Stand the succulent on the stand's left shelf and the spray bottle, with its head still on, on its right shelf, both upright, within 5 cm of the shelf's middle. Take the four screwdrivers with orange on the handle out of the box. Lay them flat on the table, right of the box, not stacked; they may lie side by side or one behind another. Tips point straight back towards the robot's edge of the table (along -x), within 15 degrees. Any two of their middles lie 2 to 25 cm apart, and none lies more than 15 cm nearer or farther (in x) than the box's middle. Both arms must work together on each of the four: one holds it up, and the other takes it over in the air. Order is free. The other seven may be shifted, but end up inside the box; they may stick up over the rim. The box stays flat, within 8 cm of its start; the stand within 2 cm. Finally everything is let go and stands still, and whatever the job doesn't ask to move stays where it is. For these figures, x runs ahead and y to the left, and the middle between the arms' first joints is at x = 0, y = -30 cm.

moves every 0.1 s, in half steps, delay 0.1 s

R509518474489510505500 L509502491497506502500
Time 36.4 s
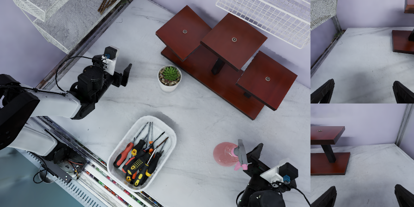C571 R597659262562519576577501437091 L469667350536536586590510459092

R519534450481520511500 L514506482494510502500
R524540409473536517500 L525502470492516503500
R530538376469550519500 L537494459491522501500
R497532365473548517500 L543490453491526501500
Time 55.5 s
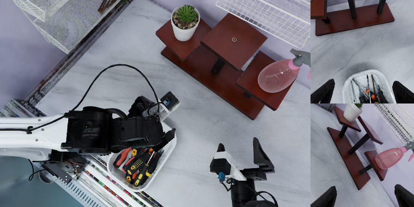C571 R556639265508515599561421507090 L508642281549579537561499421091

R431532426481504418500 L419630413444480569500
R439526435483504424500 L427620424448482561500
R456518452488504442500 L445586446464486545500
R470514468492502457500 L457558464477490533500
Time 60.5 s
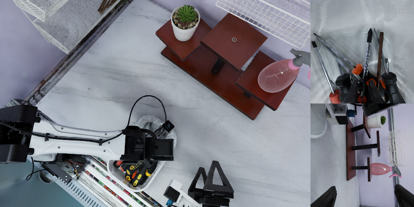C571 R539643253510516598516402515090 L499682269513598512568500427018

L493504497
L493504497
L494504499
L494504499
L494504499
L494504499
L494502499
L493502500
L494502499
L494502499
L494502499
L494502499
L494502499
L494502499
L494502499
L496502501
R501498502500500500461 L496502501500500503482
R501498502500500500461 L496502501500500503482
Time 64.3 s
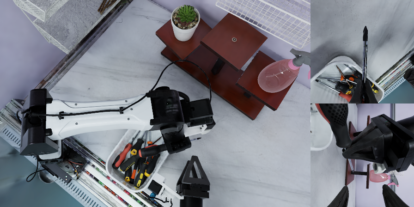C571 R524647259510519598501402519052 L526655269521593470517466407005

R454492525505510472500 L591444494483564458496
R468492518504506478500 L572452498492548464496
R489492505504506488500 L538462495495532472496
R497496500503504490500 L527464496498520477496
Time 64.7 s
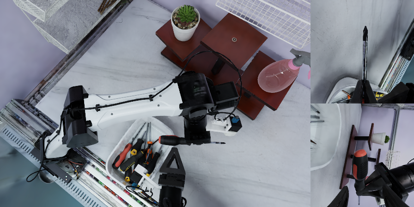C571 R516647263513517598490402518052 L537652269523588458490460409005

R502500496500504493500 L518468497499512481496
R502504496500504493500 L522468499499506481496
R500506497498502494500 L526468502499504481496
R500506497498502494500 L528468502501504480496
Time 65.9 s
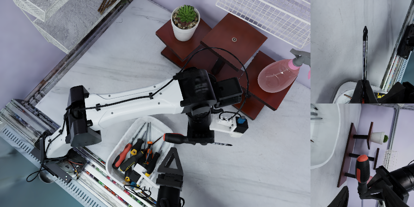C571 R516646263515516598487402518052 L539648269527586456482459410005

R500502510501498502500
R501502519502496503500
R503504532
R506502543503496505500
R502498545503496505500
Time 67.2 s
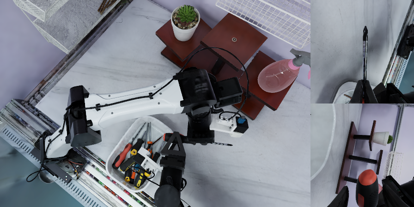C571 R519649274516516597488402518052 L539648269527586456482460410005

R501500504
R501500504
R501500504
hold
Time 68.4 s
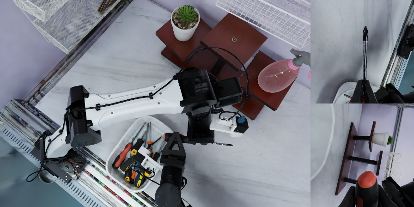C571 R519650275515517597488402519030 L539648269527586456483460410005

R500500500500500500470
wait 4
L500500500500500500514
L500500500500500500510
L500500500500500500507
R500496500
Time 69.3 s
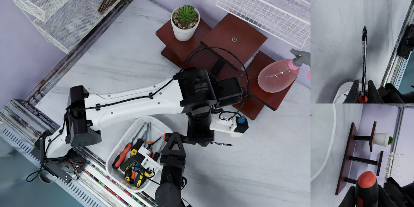C571 R519650275515518597488403519030 L539648269527586456483460410015

R500494500
R500494500
R500494500 L500476514498496484500
R500494500 L500450527498490470500
R527514479493514505490 L468450559515468480500
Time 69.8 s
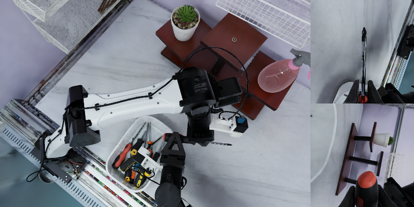C571 R519650275515518597488403519030 L538647270529585456483460410015

R555532456481526508490 L447452584533448491500
R594544421472542522490 L434472591546432506500
R623552393467554536490 L429492594549424517500
R638556380467564548490 L429508594549420524500
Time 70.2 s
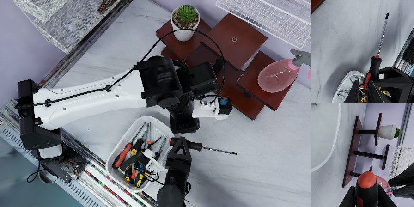C571 R528651268526526593500404527030 L526638281540590480507475403015

R639562375467570553490 L425514592548418527500
R629574384464572560490 L415528567544416528500
R620578396463574565490 L402540542538416527500
R598570421465576571490 L390564500528420526500
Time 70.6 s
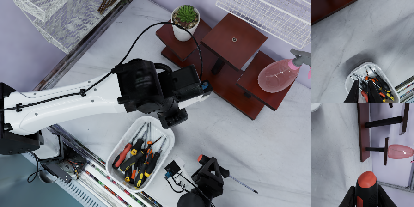C571 R550656253546547576539413531030 L514641290529595512545497411015

R577558438471576577490 L385582473522424524500
R563556453473576580490 L383596456517424524500
R555562456475578582490 L387598450516424523500
R552564456472578581490 L421602465514438512500
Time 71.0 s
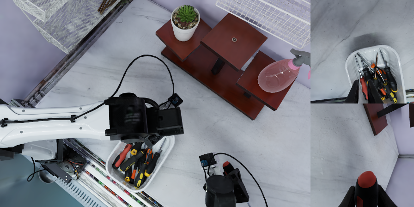C571 R565661248550572548577438514030 L497655280508597524570511430015

R548562456472578581490 L451608479511452502500
R548558456471578580490 L472586495510470497500
R543554457471576580490 L483562504510482497500
R543552460472574578490 L497532510510490497500
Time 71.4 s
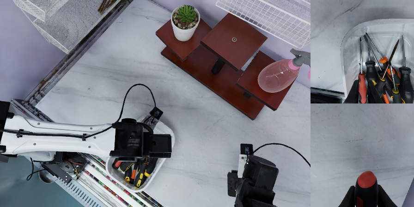C571 R579668245533592520594471481030 L489669276500597526581515444015

R541550461472574578490 L497520510510494500500
R531552468477562565490 L495514511510498503500
R520554473481550553490 L490514510509498506500
R497554478485530535490 L487514509509500506500
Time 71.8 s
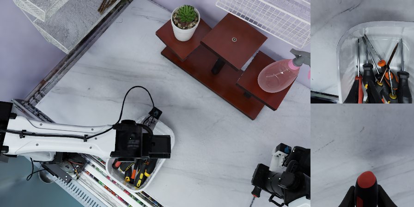C571 R593676244509599506586495449030 L490670276502596526583513446015

R486552483491516521490 L487514509509500506500
R478546483492506513490 L489512508507500507500
R477546482493504510490 L492508506506500505500
R475546476489502513490 L495506503
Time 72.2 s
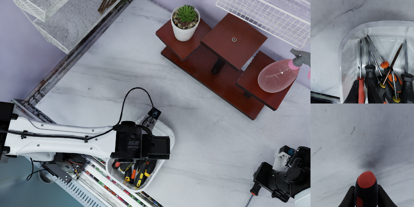C571 R594681244505600505583499444030 L489671277500596530583516447015

R472540471488502514490 L496504501
R473530472488502514490 L496504501
R473522472488502511490 L496502501
R474520474488502511490
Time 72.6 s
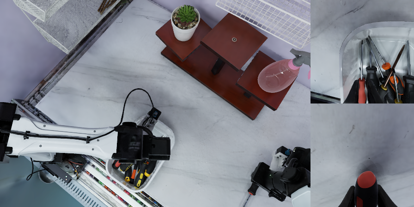C571 R593684244504600504583499444030 L488671277500595531583518447015

R474520474488502511490
R473520472488502511490
R473520472488502511490
R476516473488502511490
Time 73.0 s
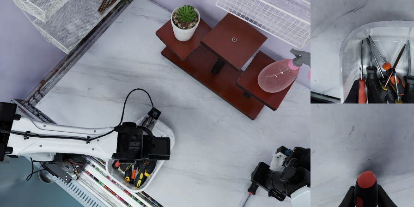C571 R592685243503600503583499444030 L488671277500595531583518447015

R482508481491500509490
R487502489495500506490
R493500493
R495500496
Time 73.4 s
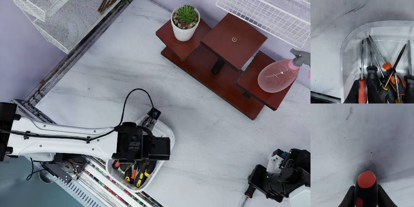C571 R590686241500600500582500443030 L488671277499595531583518447015

hold
hold
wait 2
R501500502500500500516 L505514504
R501500502500500500516 L511528509502502499500
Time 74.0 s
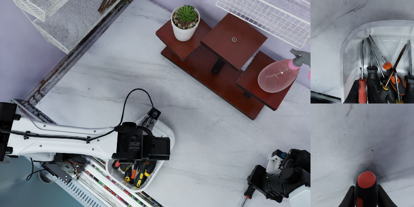C571 R590686241499600499582500443030 L488671277499595531583518447015

R504474499500500500515 L510550515504502502500
R508450497 L512562521507502503500
R509422496507484478500 L512554524
R512398496515466455500 L513538522504502495500
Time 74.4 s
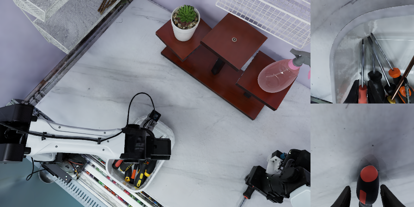C571 R589684239498600498583500444045 L487681279493595532581524446015

R497392490522446438500 L517526520503500493500
R485404489524432427500 L517524520503500493500
R477422489523426425500 L514526517503500493500
R479426491522424423500 L513526515503502493500
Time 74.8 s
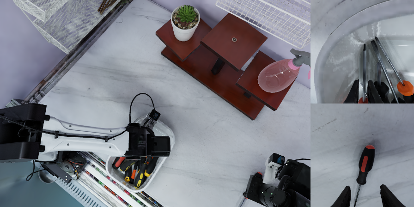C571 R583670234524596512593481469045 L486685281493594532581524446015

R484428499522428428500 L514516512501502494500
R487430502520434432500 L514512510
R495444506516450447500 L511510509
R500456507511462460500 L510508507
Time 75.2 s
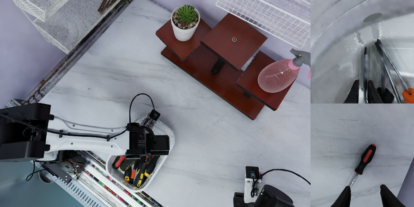C571 R576663231542584533590456499045 L486687281494594532580524445014

R509468513508478473500 L510508507
R512474516508488480500 L510508507
R512478516508494484500 L510508507
R512478516511496487500 L507508507
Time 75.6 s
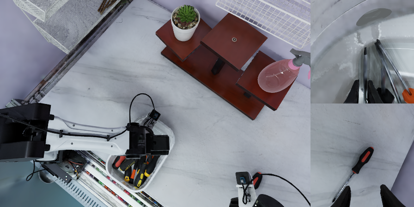C571 R576662230545582537586450507045 L486687282494594532580524445014

R513478515511498487500 L507508507
R512476516512498489500 L507508507
R510478515510500490500 L507508507
R507486510505500494500 L507508507
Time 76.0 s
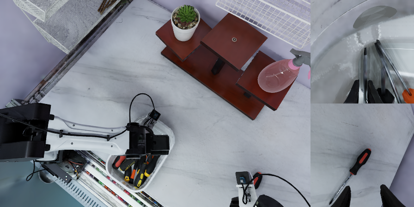C571 R577660232547579540584446506045 L486687282494594532580524445014

R503492505 L507508507
R502496503 L507508507
L506508505
L506508505
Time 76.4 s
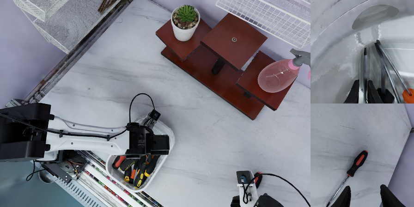C571 R578659232549577540583445506045 L486687282494594532580524445014

L506508505
L506506505500498497486
L506504505500498497486
L505500504
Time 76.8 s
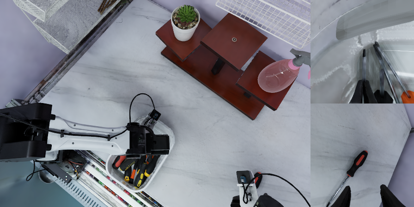C571 R578659232549578540583445506045 L487687282495594532580523445004

L505500504
L500490503501498502500
L497480502501498504497
L493458500500498507497
L489436498500498510497
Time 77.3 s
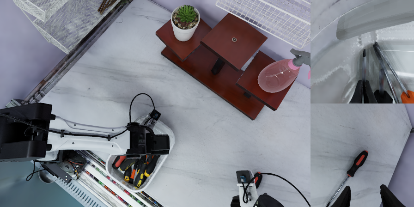C571 R578659232549578540583445506045 L487686282494594532580524445004

L494392495500498507497
L500356493498498501497
R484490509505494487500 L534352483487514489497
R472480520510488473500 L559370473476530480497
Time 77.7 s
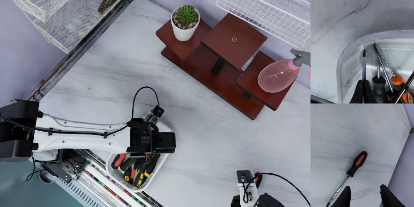C571 R577659233549577541582444507045 L491670282495595532580523445004

R430468542522474458500 L583414461467552477497
R406464554530468449500 L600442454460568474497
R381464564536462447500 L609454453457578474497
R381460567543464450500 L621458449456584472497
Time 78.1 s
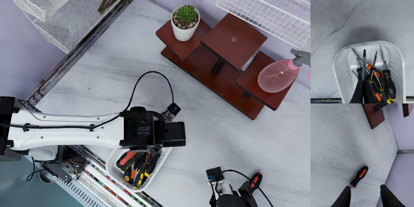C571 R557654243548561563564426522045 L504660277511598515565504424004

R382454569546464455500 L624460447455586471497
R379450571548462456500 L623456445454586469497
R375448569545458456500 L618452446452586467497
R371444567545454453500 L612450447452586467497
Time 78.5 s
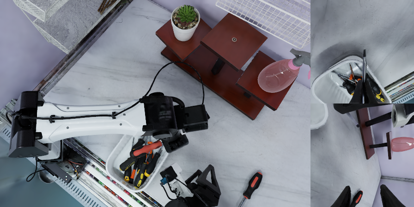C571 R534651253537538585538410523045 L523658273523597488531481407004

R384452558537454452500 L600452451458580471497
R397460551530456449500 L587454453463574472497
R431472534520468456500 L564460462473558475497
R453486521511476463500 L546464472482544478497
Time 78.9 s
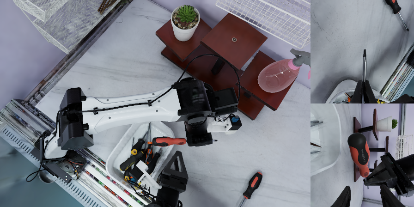C571 R516650262522521595508402520045 L541655270526590465496465407004

R477488509507486475500 L519468479487528485497
R490492503505492487500 L507470483490516490497
R496494501504494492500 L498474484490510493497
L501474484490506493497
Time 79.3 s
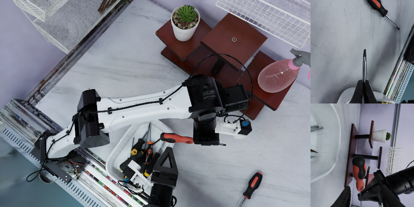C571 R513648263519517597498402517045 L543654269525588460486463408004

L505472487491506491497
R500504497 L506474488491504491497
R502506496 L505476489494502492497
R502508496 L504482492497502495497
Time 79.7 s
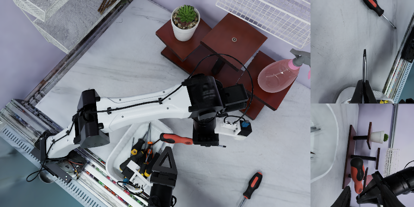C571 R512647263518515597497401516045 L543653268526587457483460410004

R503506498 L503486498
R502504499 L502488499
L500494500
hold
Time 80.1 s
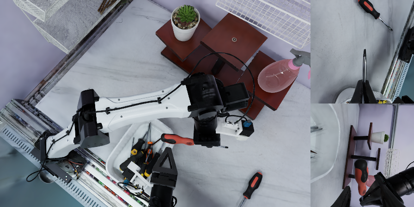C571 R512648263517515597496401516045 L544651267527586456482460410004

hold
R505502507501498502500
R506502515
R514506527500496500500
R521508537500496497500
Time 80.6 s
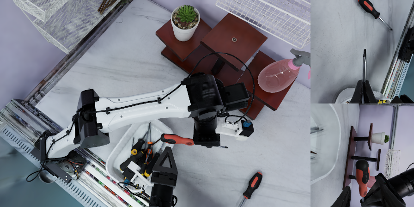C571 R513649265516516597496402517045 L543651267527586456482460410004

R521506539
R511504539502498499500
R503498539
R500490542
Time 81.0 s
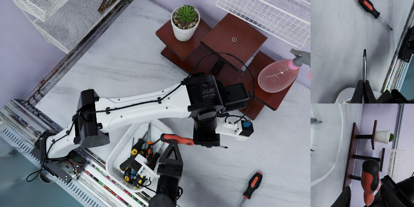C571 R517654269517518597493402519045 L543651267527586456482460410004

R502482538507500503500
R504486529 L502498496
R501486519 L501498494
R499486516 L501498494
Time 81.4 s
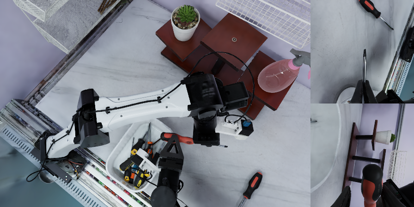C571 R518653273517517597494402518045 L543651268527586457482461410004

R499486513 L499500496
R498486511
R498488511
R498488511
